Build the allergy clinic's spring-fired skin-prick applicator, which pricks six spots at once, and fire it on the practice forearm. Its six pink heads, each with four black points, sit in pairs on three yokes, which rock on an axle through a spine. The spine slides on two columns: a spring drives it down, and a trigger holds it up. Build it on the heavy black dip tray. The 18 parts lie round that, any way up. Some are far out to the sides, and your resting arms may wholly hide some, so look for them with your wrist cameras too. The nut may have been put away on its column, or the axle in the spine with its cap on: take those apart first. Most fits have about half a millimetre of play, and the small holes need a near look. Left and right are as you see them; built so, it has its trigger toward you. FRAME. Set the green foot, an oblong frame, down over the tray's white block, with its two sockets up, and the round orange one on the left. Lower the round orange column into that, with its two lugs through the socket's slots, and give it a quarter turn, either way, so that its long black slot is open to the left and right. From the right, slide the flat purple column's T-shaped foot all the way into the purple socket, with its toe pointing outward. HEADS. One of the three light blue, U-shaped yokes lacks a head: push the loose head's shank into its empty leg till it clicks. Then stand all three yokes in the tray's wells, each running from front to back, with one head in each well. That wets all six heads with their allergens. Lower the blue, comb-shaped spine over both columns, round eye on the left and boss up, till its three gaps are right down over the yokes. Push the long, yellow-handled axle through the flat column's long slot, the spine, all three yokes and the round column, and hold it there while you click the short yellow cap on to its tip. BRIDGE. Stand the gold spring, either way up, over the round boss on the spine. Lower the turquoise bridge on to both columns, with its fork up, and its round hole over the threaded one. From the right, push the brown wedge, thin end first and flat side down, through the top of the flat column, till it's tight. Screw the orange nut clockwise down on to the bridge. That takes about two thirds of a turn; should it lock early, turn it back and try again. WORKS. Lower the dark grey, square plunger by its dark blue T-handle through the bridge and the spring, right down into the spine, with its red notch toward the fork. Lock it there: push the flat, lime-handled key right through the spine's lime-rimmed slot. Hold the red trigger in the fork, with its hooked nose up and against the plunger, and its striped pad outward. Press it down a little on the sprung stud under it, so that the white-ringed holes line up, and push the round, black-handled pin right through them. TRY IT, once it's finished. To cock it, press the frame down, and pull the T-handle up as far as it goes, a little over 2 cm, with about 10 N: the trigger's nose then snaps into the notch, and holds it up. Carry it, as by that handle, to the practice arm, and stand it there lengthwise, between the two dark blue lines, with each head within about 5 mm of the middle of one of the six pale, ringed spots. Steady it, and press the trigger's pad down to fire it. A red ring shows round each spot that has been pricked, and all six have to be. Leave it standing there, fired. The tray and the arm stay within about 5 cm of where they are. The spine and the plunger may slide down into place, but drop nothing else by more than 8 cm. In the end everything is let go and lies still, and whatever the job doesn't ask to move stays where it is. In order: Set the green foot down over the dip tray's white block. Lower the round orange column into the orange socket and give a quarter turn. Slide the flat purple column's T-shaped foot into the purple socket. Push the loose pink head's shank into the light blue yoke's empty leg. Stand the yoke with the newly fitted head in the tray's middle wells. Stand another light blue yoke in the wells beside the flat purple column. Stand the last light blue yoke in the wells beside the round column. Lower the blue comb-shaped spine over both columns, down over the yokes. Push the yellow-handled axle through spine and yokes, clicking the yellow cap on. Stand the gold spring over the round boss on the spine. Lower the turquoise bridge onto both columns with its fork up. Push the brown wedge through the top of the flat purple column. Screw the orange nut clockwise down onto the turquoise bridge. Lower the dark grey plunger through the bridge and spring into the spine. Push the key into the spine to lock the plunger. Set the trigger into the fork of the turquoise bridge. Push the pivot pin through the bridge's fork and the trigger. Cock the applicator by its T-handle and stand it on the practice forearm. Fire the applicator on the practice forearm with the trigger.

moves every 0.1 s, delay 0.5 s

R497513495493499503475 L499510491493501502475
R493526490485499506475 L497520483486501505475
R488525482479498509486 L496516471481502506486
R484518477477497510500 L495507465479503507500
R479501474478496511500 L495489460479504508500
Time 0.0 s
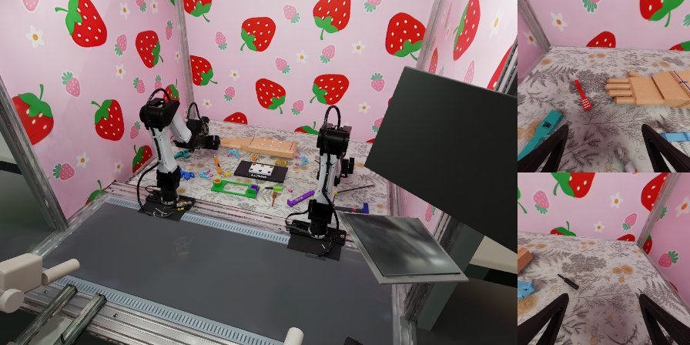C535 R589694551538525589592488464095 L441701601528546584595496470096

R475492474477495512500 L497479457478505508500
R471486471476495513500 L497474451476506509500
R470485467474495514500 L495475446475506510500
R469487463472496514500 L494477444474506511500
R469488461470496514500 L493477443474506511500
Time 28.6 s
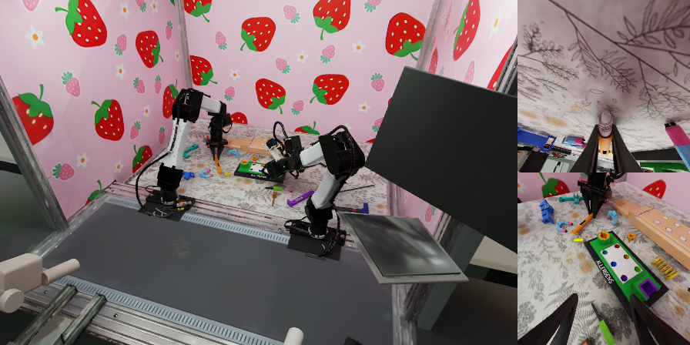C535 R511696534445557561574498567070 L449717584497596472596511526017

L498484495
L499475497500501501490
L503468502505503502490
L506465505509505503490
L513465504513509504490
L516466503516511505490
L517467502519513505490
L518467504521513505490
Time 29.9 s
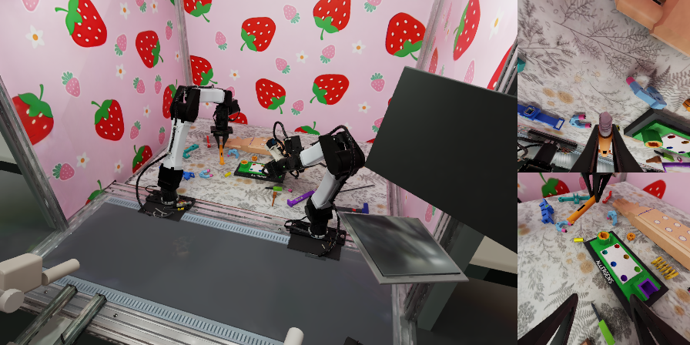C535 R511696534445557561574498567070 L457698583492599489599509513017

L519479509529510500490
L520478510530510499490
L521477510531509498490
L522477510532508496490
L522477509533507495490
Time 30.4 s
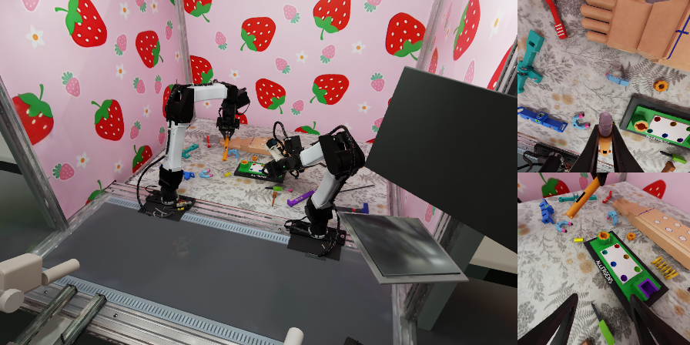C535 R511696534445557561574498567070 L465686581491598518599510497017

L522477509533506493490
L522475508533505491490
L522474507533504489490
L523472505534503488490
L522472504533502486490
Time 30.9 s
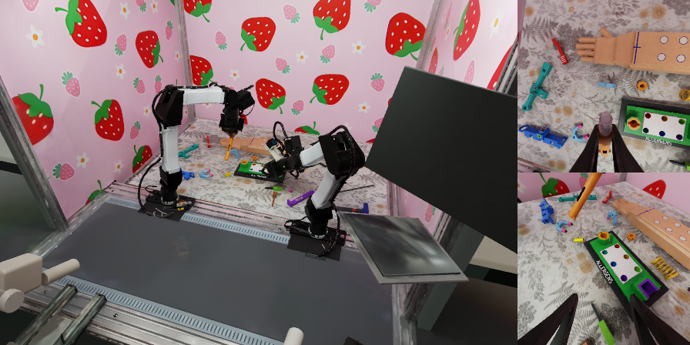C535 R511696534445557561574498567070 L471679576497589546598512484017

L522471502532501484490
L519472501530500482490
L518472499529499481490
L516473498526498480490
L515474496524497479490
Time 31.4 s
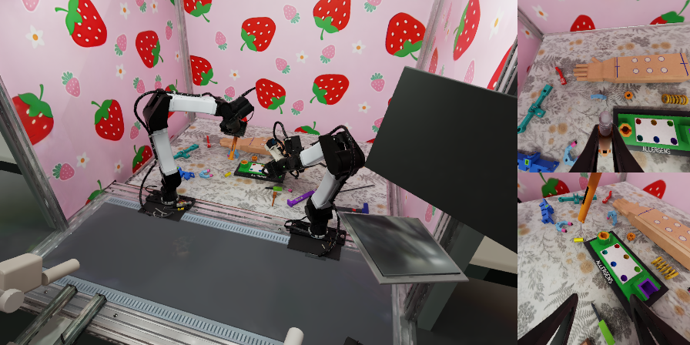C535 R511696534445557561574498567070 L478674571511567573596512474017

L512479496520496480490
L510483494517496481490
L506490497513496485490
L504494500510497487490
L502497503507497490490
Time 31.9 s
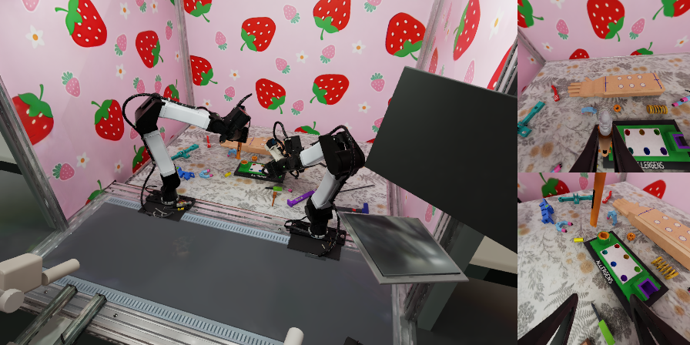C535 R511696534445557561574498567070 L483671566524543587595507471017

L502497503505497491490
L502499503504497493490
L501502502504497495490
L500507502503497497490
L500509502503497498490
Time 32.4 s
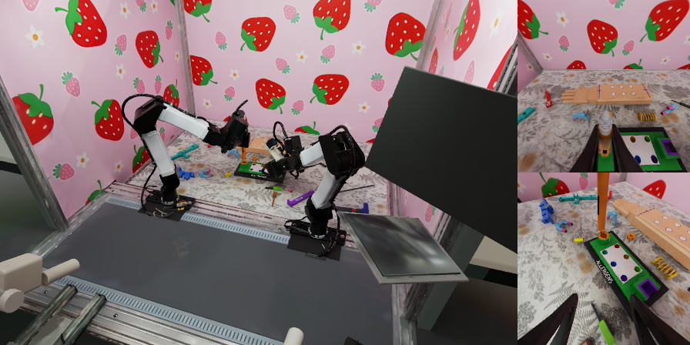C535 R511696534445557561574498567070 L485672564528531591595500470018

L501507502503497497490
L501503502503497496490
L501500502503497496490
L501499503503497496490
L501499503503498496490
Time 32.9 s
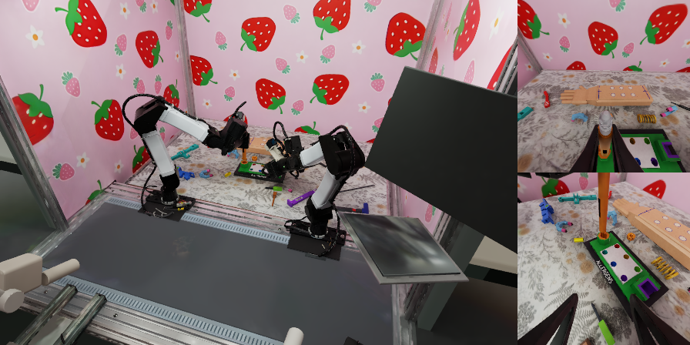C535 R511696534445557561574498567070 L485673564528529591596500471018

L501499503503498496490
L501498502502498496490
L501496502502498496490
L501496501501499496490
L501497501501500497490
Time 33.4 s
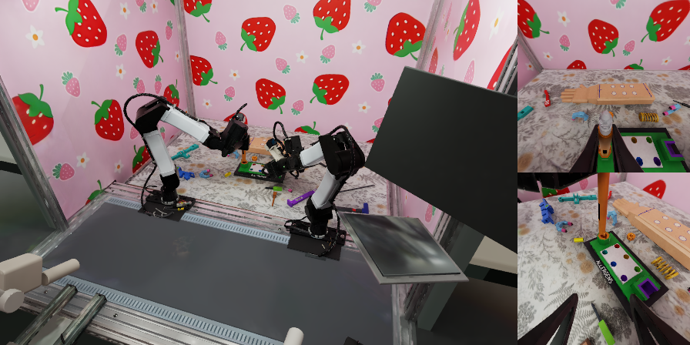C535 R511696534445557561574498567070 L485675564527529592596500471018

hold
hold
hold
hold
hold
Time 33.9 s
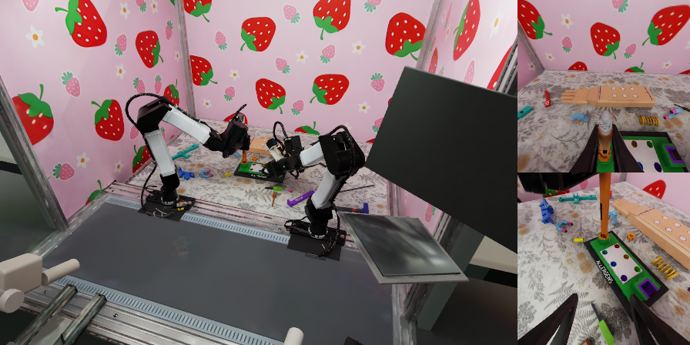C535 R511696534445557561574498567070 L485674564527526593596498473018

L499502498
L498503498500501503490
L498505498
L499505498
L500504499
L501503499
L501502499
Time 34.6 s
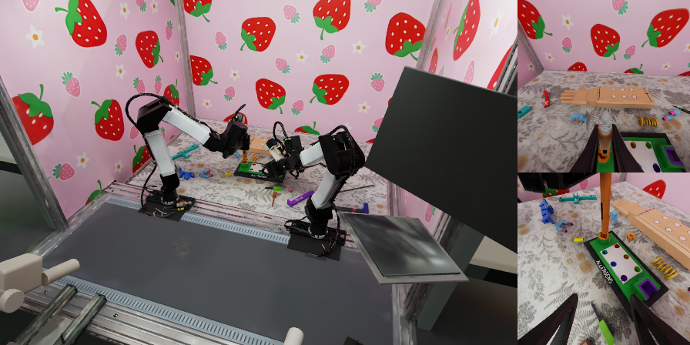C535 R511696534445557561574498567070 L484675564527526593596498473017

L501502499
hold
hold
L501502500
L501502500
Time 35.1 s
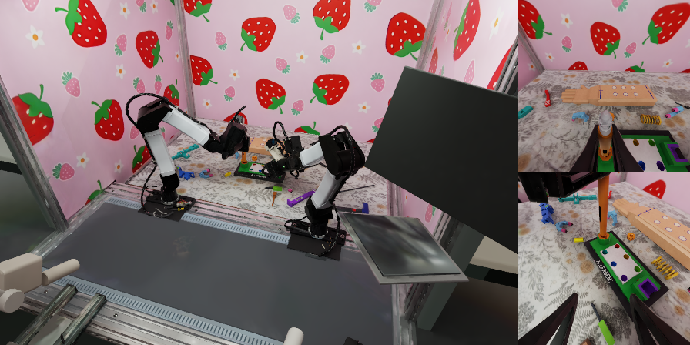C535 R511696534445557561574498567070 L484676564527527593596500473017

L501502500
L501501500
L500501500
hold
L500501500
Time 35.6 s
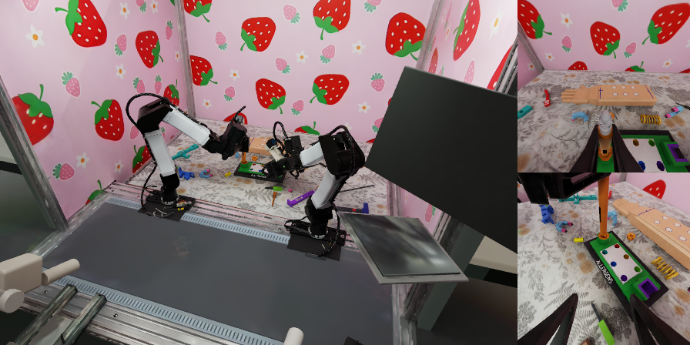C535 R511696534445557561574498567070 L484676564527527593596500472017

L501501500
L501501500
L500502500
hold
hold
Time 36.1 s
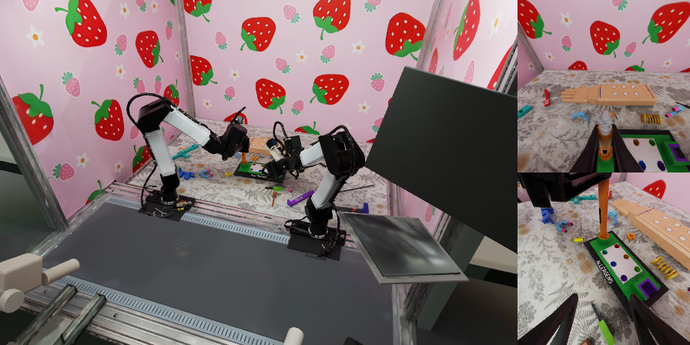C535 R511696534445557561574498567070 L484677564527527593596500472017

L500501500
hold
L501501499
L502502498
L501502498500495500490
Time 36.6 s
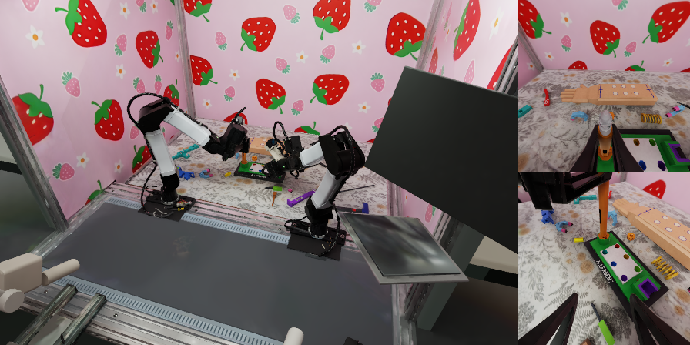C535 R511696534445557561574498567070 L484677564527527593596500472017

L499501498500490499490
L498501499499496500490
L496501500499504500490
L496501501499511500490
L497501501499515500490
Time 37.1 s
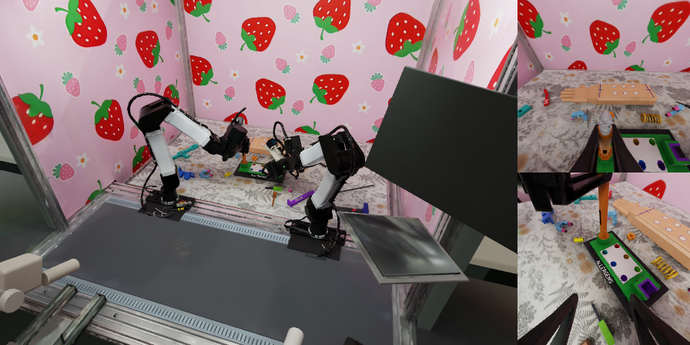C535 R511696534445557561574498567070 L484678564526526593596500473017

L501502501499508502490
L503502500499499503490
L503502500499491503490
L501502502499486503490
L499502502499493502490
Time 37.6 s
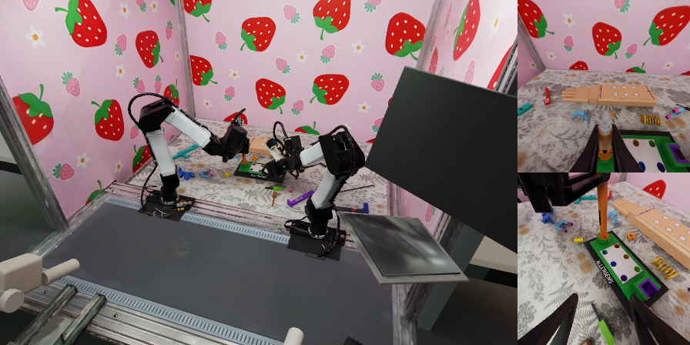C535 R511696534445557561574498567070 L483678564529525592596497471017

L498500502499502500490
L498499501499509499490
L500499500499514499490
L501498499499507499490
L501499497500499501490
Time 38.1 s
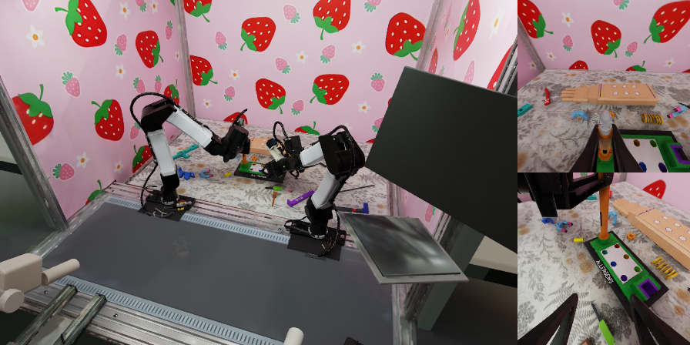C535 R511696534445557561574498567070 L485679564523526594597501476017

L502500498500497502490
L500501501500496502490
L500501502
L499499502
L499498502
